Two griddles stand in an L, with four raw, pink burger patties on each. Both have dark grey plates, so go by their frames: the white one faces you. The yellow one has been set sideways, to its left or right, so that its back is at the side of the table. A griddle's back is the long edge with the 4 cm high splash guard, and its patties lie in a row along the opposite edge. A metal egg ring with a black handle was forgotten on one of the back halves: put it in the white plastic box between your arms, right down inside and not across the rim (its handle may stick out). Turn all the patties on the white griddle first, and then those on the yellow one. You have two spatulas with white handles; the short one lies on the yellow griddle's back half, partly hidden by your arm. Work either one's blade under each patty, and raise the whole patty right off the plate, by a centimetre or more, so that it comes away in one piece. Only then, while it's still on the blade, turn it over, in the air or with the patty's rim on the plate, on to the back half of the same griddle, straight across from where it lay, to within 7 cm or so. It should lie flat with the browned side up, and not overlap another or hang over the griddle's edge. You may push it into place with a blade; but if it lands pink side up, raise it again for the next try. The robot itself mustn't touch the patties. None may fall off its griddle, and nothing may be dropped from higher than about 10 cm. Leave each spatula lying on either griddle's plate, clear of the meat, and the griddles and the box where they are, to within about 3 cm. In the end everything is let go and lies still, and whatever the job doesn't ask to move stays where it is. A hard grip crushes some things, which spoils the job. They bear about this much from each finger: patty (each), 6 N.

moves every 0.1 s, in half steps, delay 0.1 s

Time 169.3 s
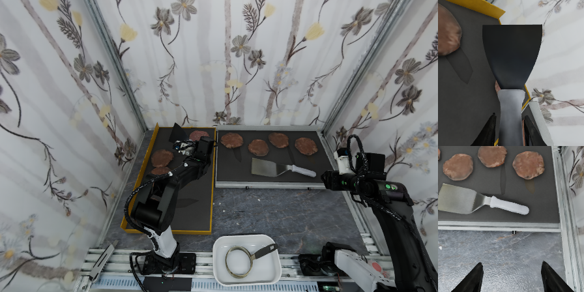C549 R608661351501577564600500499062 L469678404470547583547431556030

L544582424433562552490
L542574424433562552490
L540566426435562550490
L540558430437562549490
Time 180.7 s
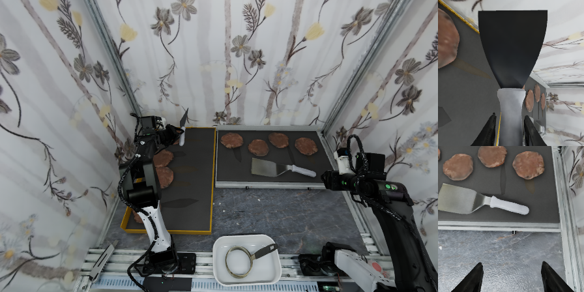C549 R608661351501577564600500499062 L453671421554552566564423509030

L531554472496514574490
L524556469498514574490
L518562461496512574490
L513574451494512574490
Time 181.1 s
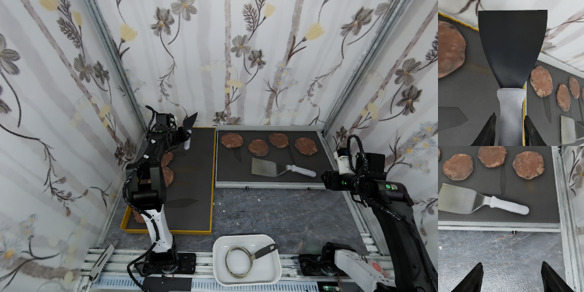C549 R608661351501577564600500499062 L459675419535567566588453501030

L511586443490510573490
L511588441490510573490
L513578447491510561490
L512564457493508548490
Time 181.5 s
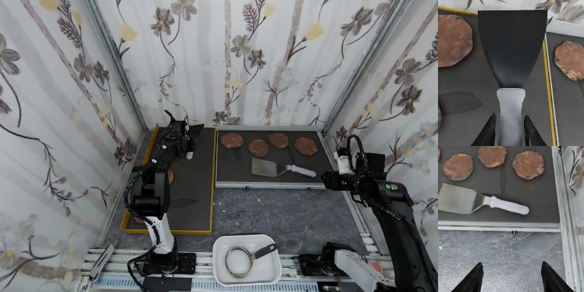C549 R608661351501577564600500499062 L463685411515576563599483496030

L510548467494508532490
L510540471493506520490
L505530480493504510490
L503524486492502504490
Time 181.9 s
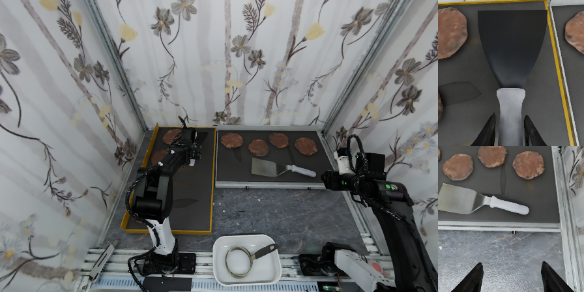C549 R608661351501577564600500499062 L465690405504578562600501492030

L501520490492502500490
L505522488492502498490
L505522488492504498490
L505522488490502499490
L505522488490502499490
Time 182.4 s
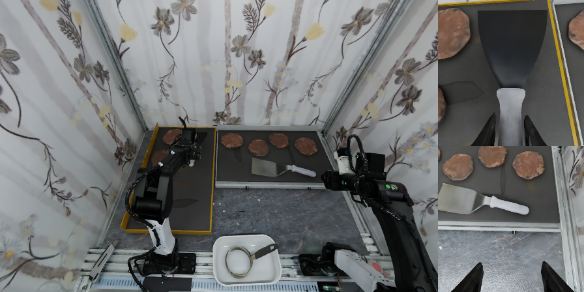C549 R608661351501577564600500499062 L465690406503578562600502492030

L505518490492502498490
L505518490492502498490
L506516492494502498490
L504514494494502498490
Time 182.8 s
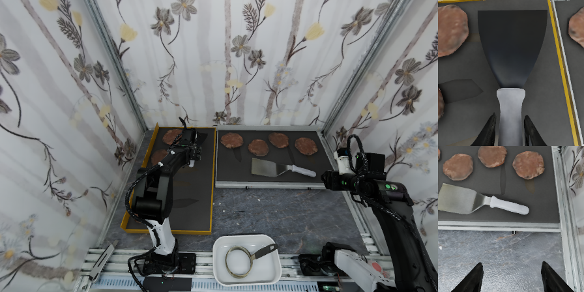C549 R608661351501577564600500499062 L465691405504579561600502492030

L502512496
L500510498
L500508500
L498508502
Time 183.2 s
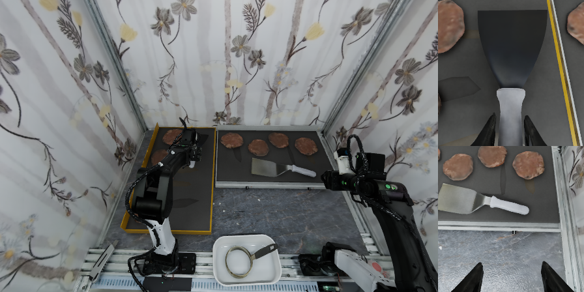C549 R608661351501577564600500499062 L466692404505580560600501491030

L498506502
L498506502
L498506502
hold
hold
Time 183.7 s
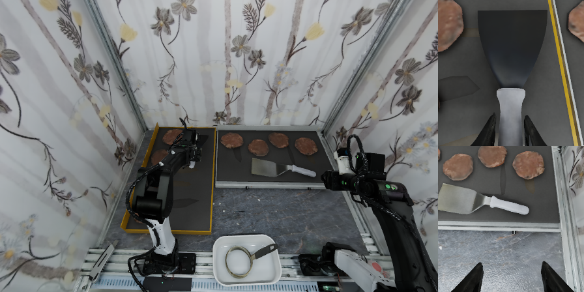C549 R608661351501577564600500499062 L466693404505581559600501491030

hold
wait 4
L504486498507486486490
L506476494515474473490
L507458476522458457490
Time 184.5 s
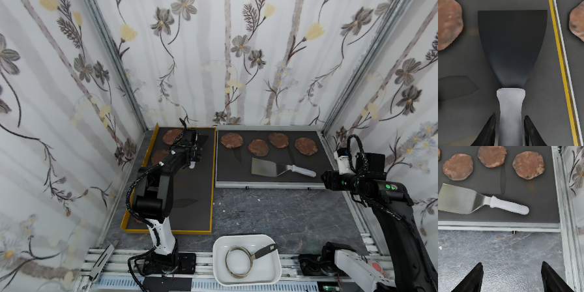C549 R608661351501577564600500499062 L466694404505580559600498494030

L508432462529446444490
L510400459539440438490
L512386467545438436490
L508396472547438437490
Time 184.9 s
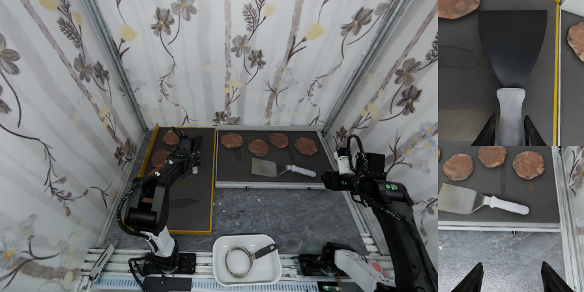C549 R608661351501577564600500499062 L468688394508573568595473518030

L502414472543436438490
L497434472541436436490
L495440474543436436490
L491448474544434434490
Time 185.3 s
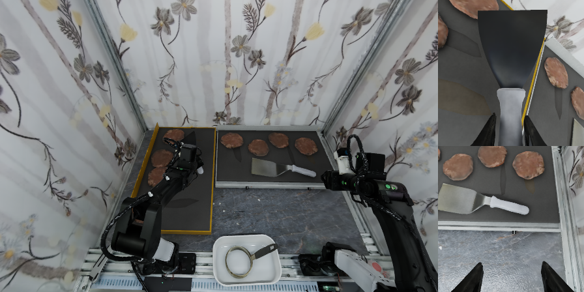C549 R608661351501577564600500499062 L470682388505560580576446536030

L489452477544434434490
L485464477545436436490
L483474477543438438490
L481480477535446446490
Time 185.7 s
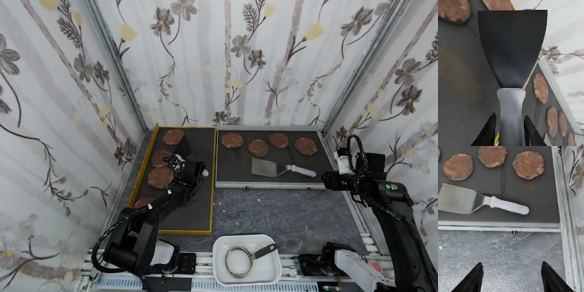C549 R608661351501577564600500499062 L471684382497549587547424544030

L481482481530454456490
L483470489528464466490
L486466493527472473490
L488476499523480481490
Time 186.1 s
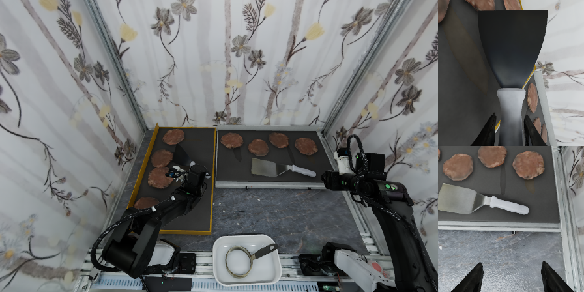C549 R608661351501577564600500499062 L472686379491544589528415545030

L490490503519488489490
L490506501516490493490
L490520501510492497490
L490520499506492498490
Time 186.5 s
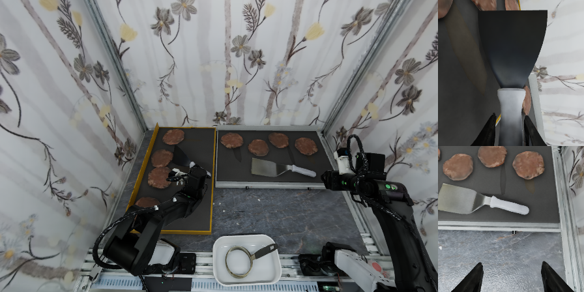C549 R608661351501577564600500499062 L471689379490541591524412542030

L490512501506492498490
L490506501508494498490
L490508499506494500490
L483510489504494500490
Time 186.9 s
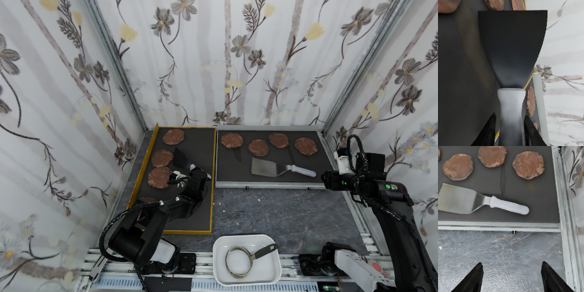C549 R608661351501577564600500499062 L471691379490540591523412541030

L479512479500494502490
L472514469
L468516462496496502490
L464516458496496502490
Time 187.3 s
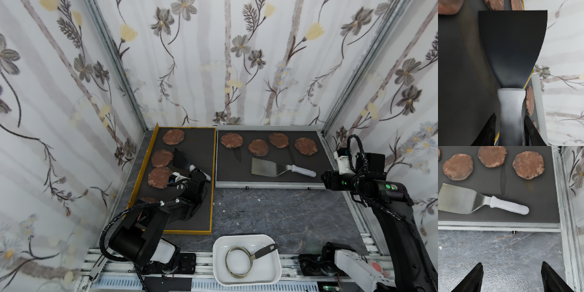C549 R608661351501577564600500499062 L470692376490539592524411540030

L462518458494494502490
L462518460494494502490
L462520460492494502490
L460520460492494502490
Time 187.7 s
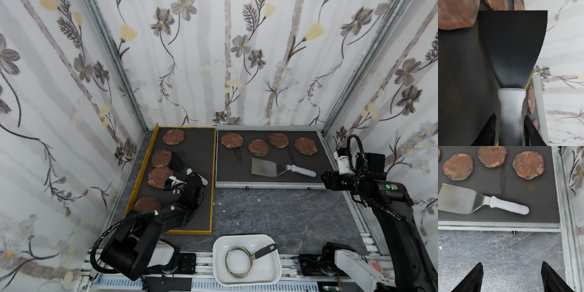C549 R608661351501577564600500499062 L467692372491538592524411539030

L460522458492494502490
L460520462492492502490
L462520466494492502490
L464522472492490504490
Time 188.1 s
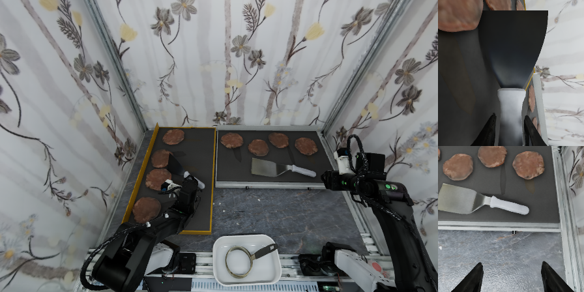C549 R608661351501577564600500499062 L464692368492538592523411539030

L467522476492490504490
L477518489488490507490
L488512499484488507490
L490496503484490507490
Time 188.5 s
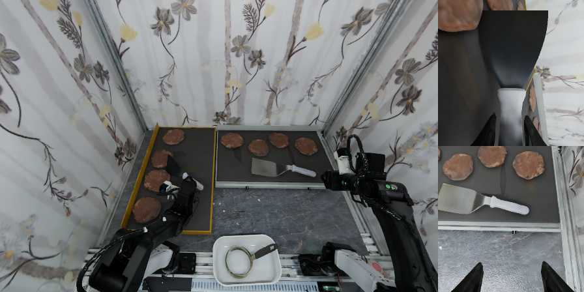C549 R608661351501577564600500499062 L463692367492539592524412540030

L490480503484490507490
L490462501490490505490
L492446502494492504490
L494434498496494508490
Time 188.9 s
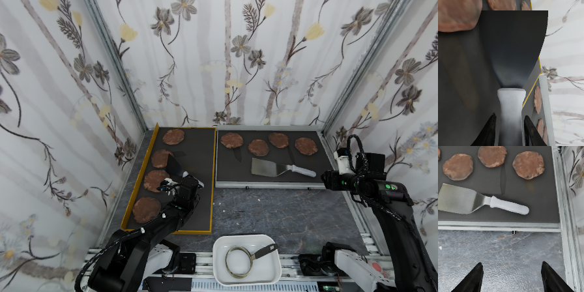C549 R608661351501577564600500499062 L464689368490546588526416547030

L492432496497498512490
L497462482484512531490
L504490470471526548490
L510516463461534558490
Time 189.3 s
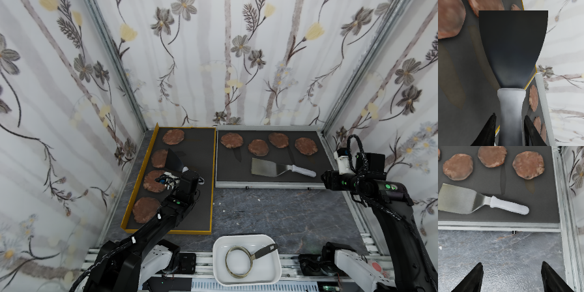C549 R608661351501577564600500499062 L465682367490550586536421550030

L514528461457538562490
L508532460455540562490
L504536458455540564490
L495534452453540565490
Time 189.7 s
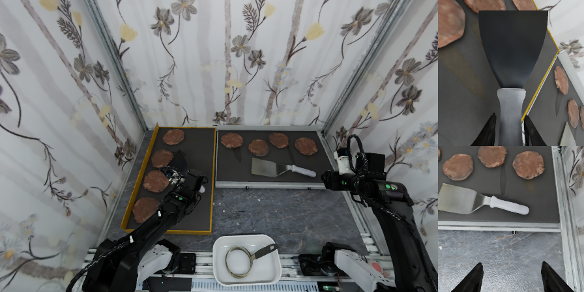C549 R608661351501577564600500499062 L468687362490565576566447554030

L491530450453540565490
L487522453455540562490
L485518453457538562490
L486510461467532554490
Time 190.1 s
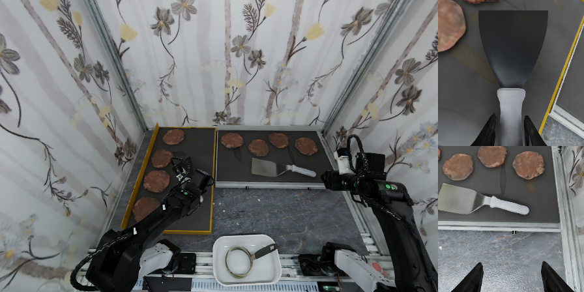C549 R608661351501577564600500499062 L469692356487576564585476547030

L486504471474526545490
L485494483486516533490
L486488495493508524490
L486484499499502518490
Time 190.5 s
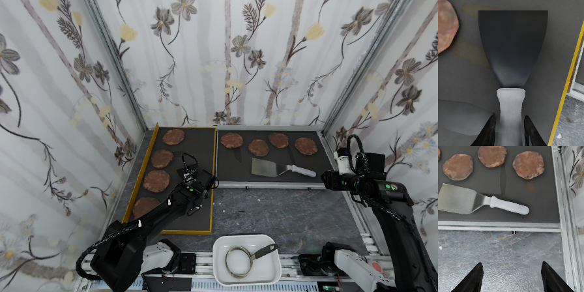C549 R608661351501577564600500499062 L470694352483582555594497534030

L484484501501498516490
L482484501503498514490
L482484501503496512490
L482484501505496512490
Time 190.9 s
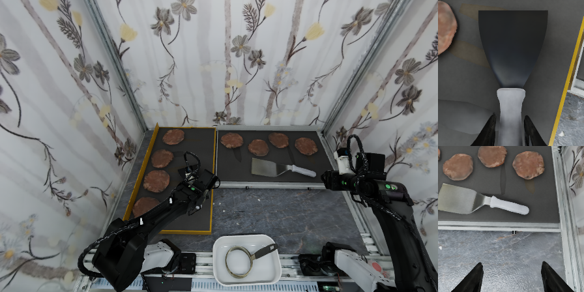C549 R608661351501577564600500499062 L471694352482582554595499533030

L482484501505496510490
L484486503504496508490
L488490503502498506490
L492492500
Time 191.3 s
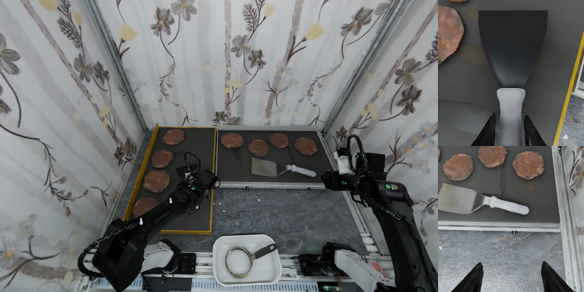C549 R608661351501577564600500499062 L469693352478581554594503534030

L496496500
hold
hold
hold
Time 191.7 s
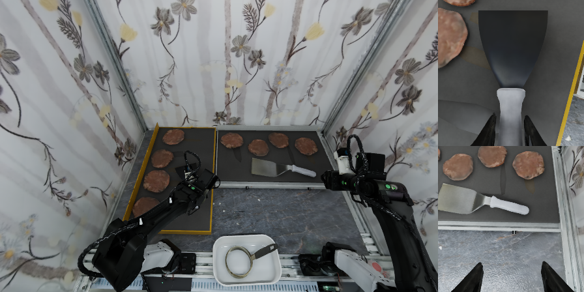C549 R608661351501577564600500499062 L468692352477581555594504534030

L506508508506500496490
L511516513510498491490
L511536511508498494490
L504558504
L498562496498498500490
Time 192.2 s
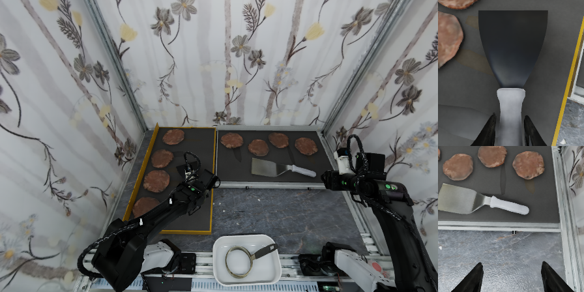C549 R608661351501577564600500499062 L470694354479579558594500534030

L496558492494498500490
L496542494
L496534492494498500490
L498530492494498500532
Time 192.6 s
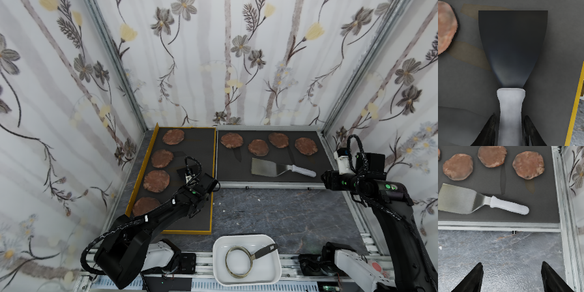C549 R608661351501577564600500499062 L469699353479579557594501534030

L496528492494498500532
L496526492494498500527
L495528488492498500500
L495530486492500502500
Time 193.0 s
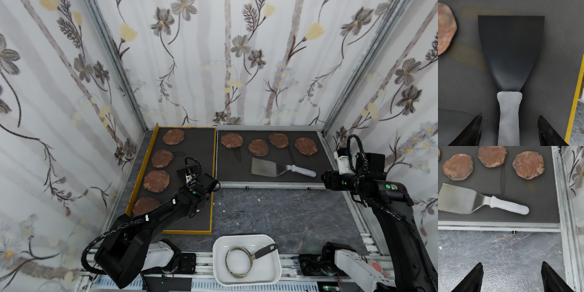C549 R608661351501577564600500499062 L469699354479578558594500534061

L495532486490500503500
L487522473484498507500
L480506465480498509500
L478466457480498509500
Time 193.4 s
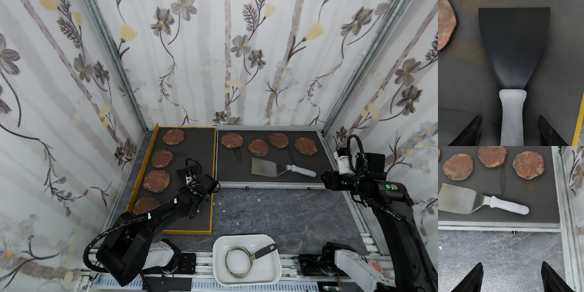C549 R608661351501577564600500499062 L468702351476581554594505534061

L482428455482498509500
L494376462490498505500
L498350462494498502500
L500358462496498500500
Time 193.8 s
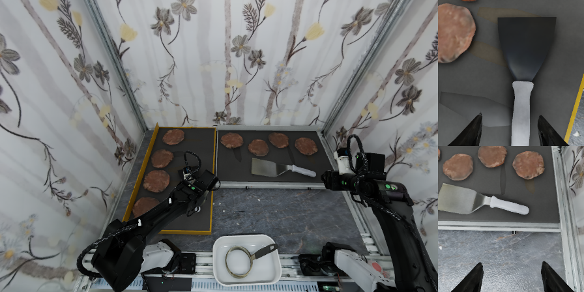C549 R608661351501577564600500499062 L468685349475582552594507534061

L498376462496496502500
L498406464496498502500
L500422470498498502500
L501446480500498500500
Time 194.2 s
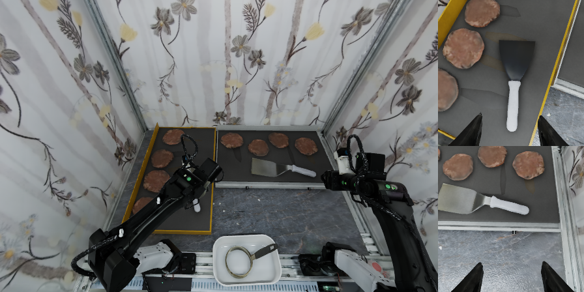C549 R608661351501577564600500499062 L471667347477581555594503534061

L505458490500500498500
L502476492
L502486494
L500492492
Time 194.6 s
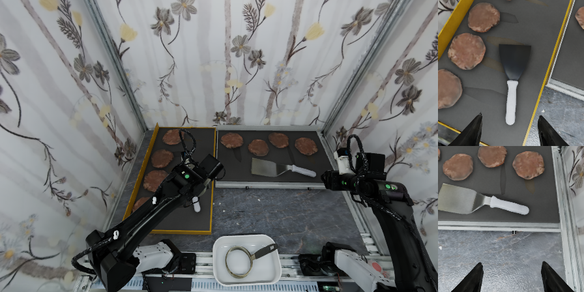C549 R608661351501577564600500499062 L471662346478580555594502535061

L500494494
L502492494
L502492496
L502494496
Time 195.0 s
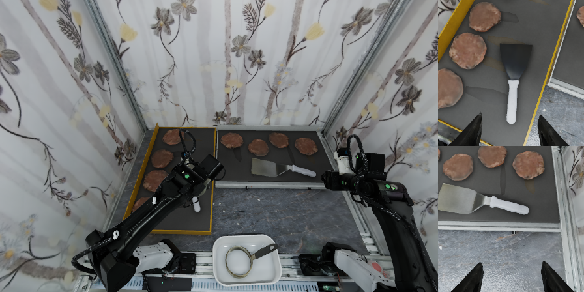C549 R608661351501577564600500499062 L471662346478580555594503534061

L500496498
hold
hold
hold
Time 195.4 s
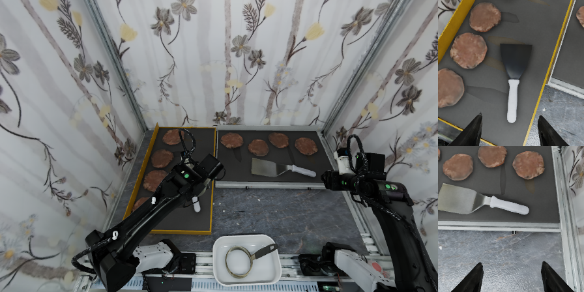C549 R608661351501577564600500499062 L471661346477580555594503535061

hold
hold
hold
hold
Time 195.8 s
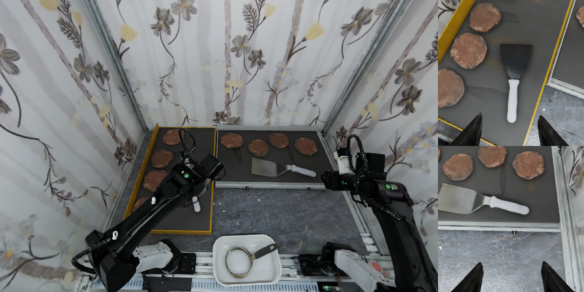C549 R608661351501577564600500499062 L471661346477580555594503535061

hold
hold
hold
hold
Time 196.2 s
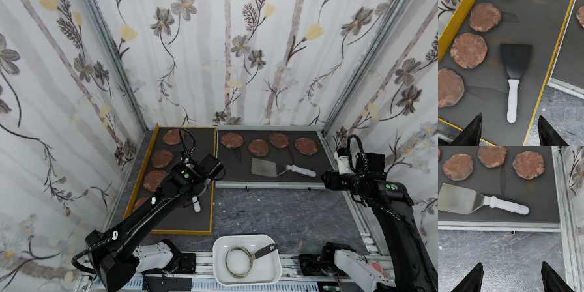C549 R608661351501577564600500499062 L471661346478581555594503534061

hold
hold
hold
hold
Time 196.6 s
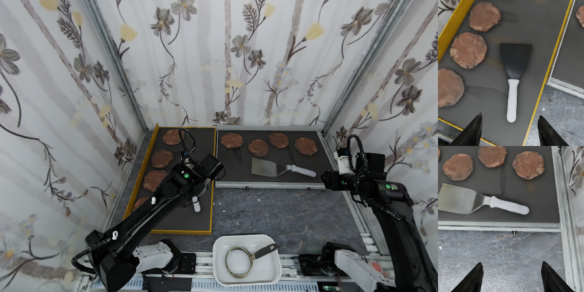C549 R608661351501577564600500499062 L471661345478581555594503534061

done
